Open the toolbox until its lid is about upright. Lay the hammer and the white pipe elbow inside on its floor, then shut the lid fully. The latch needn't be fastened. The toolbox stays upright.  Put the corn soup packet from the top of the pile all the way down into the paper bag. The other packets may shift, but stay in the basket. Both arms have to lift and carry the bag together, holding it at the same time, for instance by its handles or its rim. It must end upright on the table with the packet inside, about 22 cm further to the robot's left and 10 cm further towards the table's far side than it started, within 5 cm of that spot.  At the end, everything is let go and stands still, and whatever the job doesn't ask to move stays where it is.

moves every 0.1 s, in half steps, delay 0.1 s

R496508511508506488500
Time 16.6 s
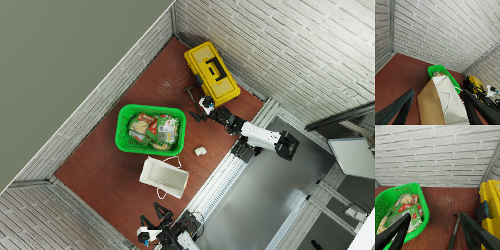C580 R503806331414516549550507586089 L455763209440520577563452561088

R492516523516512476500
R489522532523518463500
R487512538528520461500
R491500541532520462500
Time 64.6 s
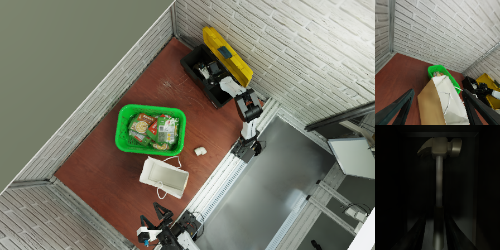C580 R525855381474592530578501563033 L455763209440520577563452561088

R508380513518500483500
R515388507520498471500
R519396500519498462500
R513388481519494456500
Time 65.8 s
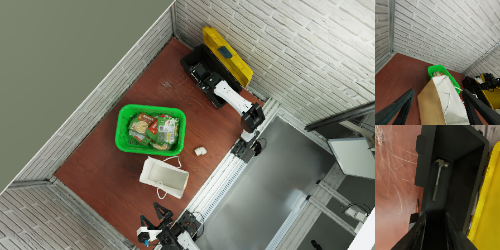C580 R521823368502590543559465573033 L455763209440520577563452561088

R479482424499492502500
R481490424497492503500
R483500418493490502500
R481506418491490503500
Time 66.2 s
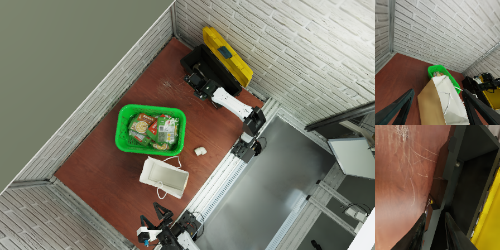C580 R516822357499592540553466578033 L455763209440520577563452561088

R479510411488488504500
R480512409488484504506
R482514408487480506506
R482514408488478504500
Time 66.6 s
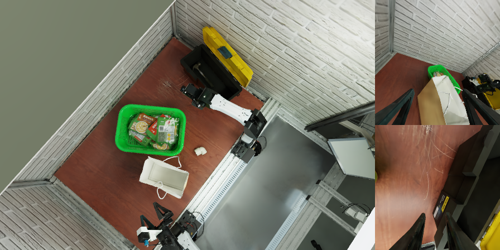C580 R512826344497594534544471585037 L455763209440520577563452561088

R486504434492486506500
R483504436494480506505
R485510430492476506505
R487510432494474506500
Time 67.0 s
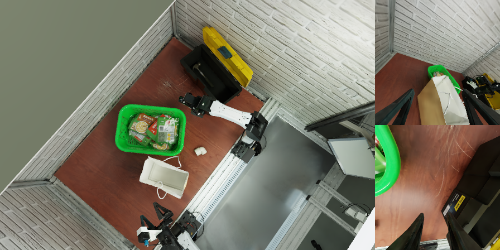C580 R511830333494596528535476591042 L455763209440520577563452561088

R487506426492468506505
R488504422492464506505
R490500427494468506500
R493500420492466506505
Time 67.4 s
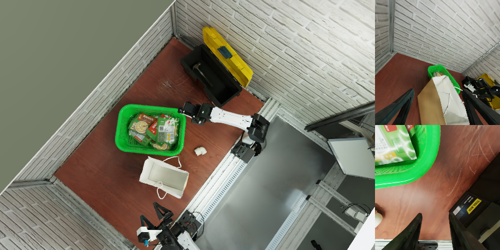C580 R510834321492597521520481596047 L455763209440520577563452561088

R496500417489464507505
R498500423490468505500
R502500418490466505505
R501502414490464505505
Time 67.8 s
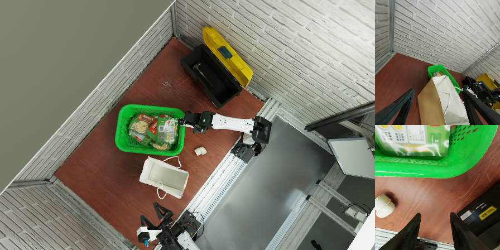C580 R510835308488598514501486599054 L455763209440520577563452561088

R502502423490466505500
R503502421487464506505
R502504418487462506505
R501502427489468507500
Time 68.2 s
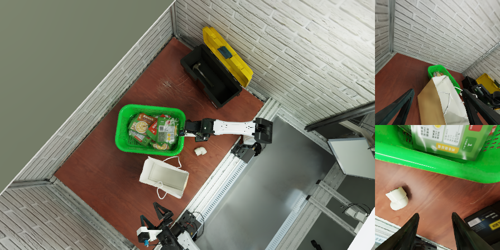C580 R511837298487599507485491598059 L455763209440520577563452561088

R502502425489466507500
R502502429489468507500
R503502427487468506500
R502498448490478505500
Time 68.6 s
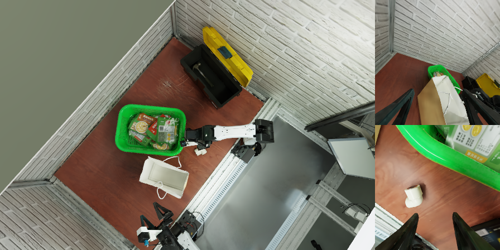C580 R512839287486599500468496595061 L455763209440520577563452561088

R501500460492482506500
R501504465494484506500
R502508463494484504500
R501508465494484504500
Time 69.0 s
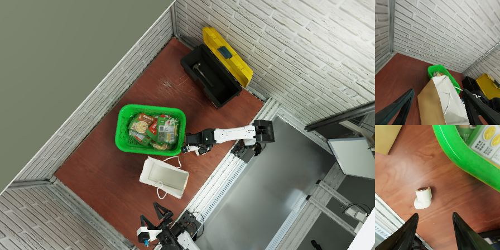C580 R512841280486599495459499591061 L455763209440520577563452561088

R499504470494488504500
R501506473494488504500
R501506473495490503500
R502508473495490503500
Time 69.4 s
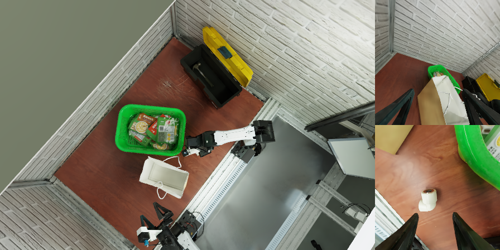C580 R512842278485599493455500589061 L455763209440520577563452561088

R502508473495490503500
R502506480496492501500
R501502484496494501500
R500500487
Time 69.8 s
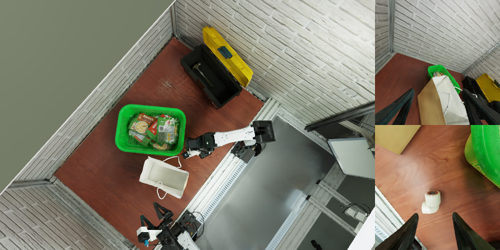C580 R512843276485599492453500588061 L455763209440520577563452561088

R502500488
R501500490
R501502490
R501502492
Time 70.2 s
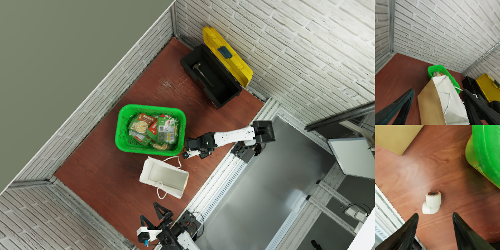C580 R512843275485598491452501588061 L455763209440520577563452561088

R502502494
R503502497
hold
hold
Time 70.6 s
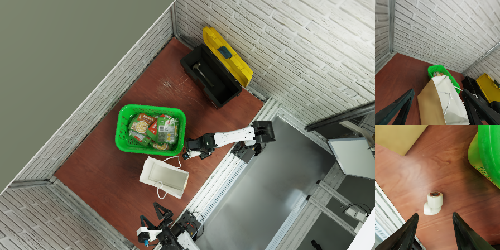C580 R512843274485598490451502587061 L455763209440520577563452561088

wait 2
R493522496502498501500
R488544492
R486558491504498501500
R481558494
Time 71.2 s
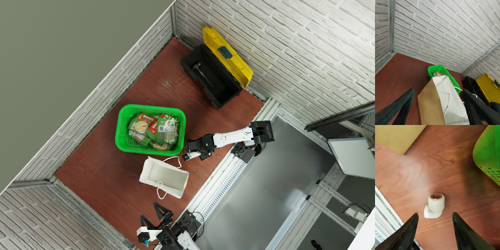C580 R512848273486598490450502586061 L455763209440520577563452561088

R478542497502500507500
R475530498501502509500
R479524499502502507500
R483524501503502505500
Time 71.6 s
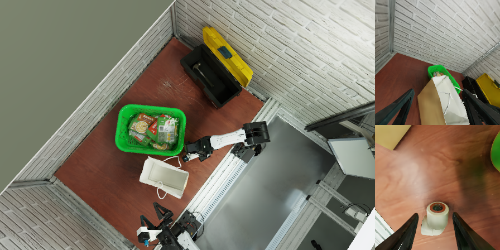C580 R511855272486598490448502586061 L455763209440520577563452561088

R487518502
R491510503
R492504504503502503460
R494502504504502501460
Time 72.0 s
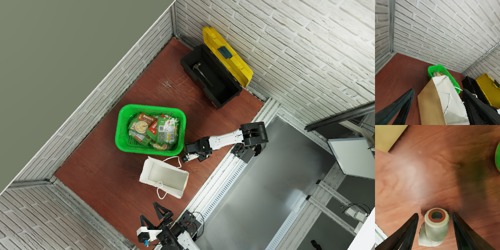C580 R510857271484598489448501585043 L455763209440520577563452561088

R496502505504502501460
R498502506503502499462
R498502506502502501462
R498502506502502501462
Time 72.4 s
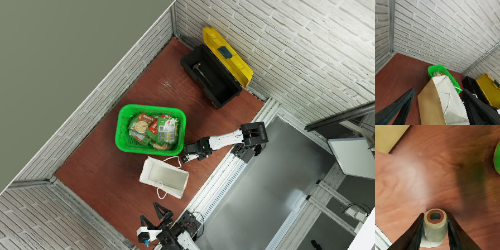C580 R510857271484598489448501585039 L455763209440520577563452561088

R498486506
R499470504
R499442510503504499490
R495414515502506501490
R491412541501516503490
R494426568499522502490
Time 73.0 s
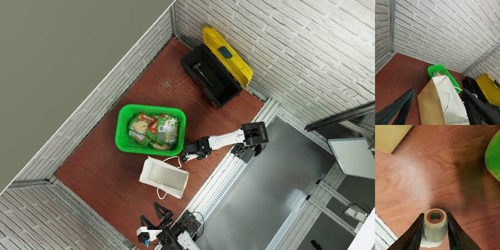C580 R509852273486599492449500586039 L455763209440520577563452561088

R507454563501520498490
R510472566502520494490
R507476570503520497490
R500474557502514501490
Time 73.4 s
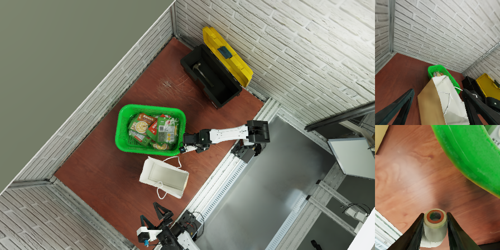C580 R510848284488599495462500592039 L455763209440520577563452561088

R496474568501518503490
R496476570501518503490
R494476555501514503490
R496478564501516503490
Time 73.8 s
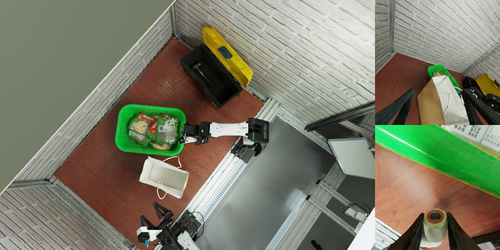C580 R510847296487599498474499597039 L455763209440520577563452561088

R498482571502518501490
R498484556503512499490
R501484566503516499490
R504484571504518499490
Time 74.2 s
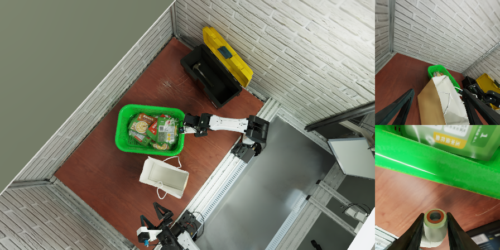C580 R510846304488599500483498598039 L455763209440520577563452561088

R503484556502514501490
R507484568504518501490
R506482571504520501490
R502482558504516501490
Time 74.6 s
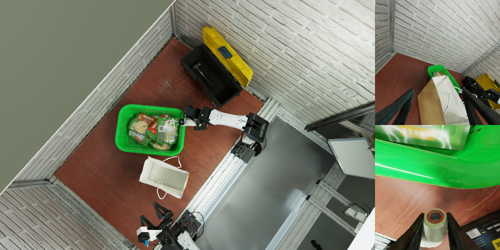C580 R511846314489599503493496600039 L455763209440520577563452561088

R503482562504516499490
R504482558506514500490
R502482558506516500490
R504482546504512501490
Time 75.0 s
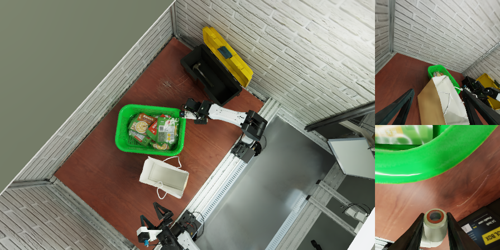C580 R512846323490599506503495600039 L455763209440520577563452561088

R498482539504510501490
R495480534504510501490
R495480534504512499490
R496480530504512499490
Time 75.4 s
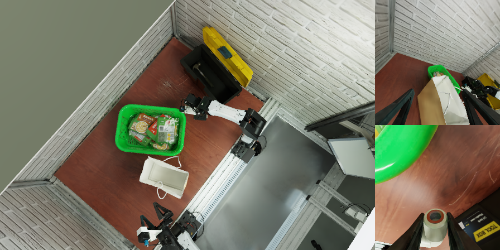C580 R512845328491599508508493599039 L455763209440520577563452561088

R497482528504512499490
R499482527504510501490
R499482527502510501490
R499482527502512501490
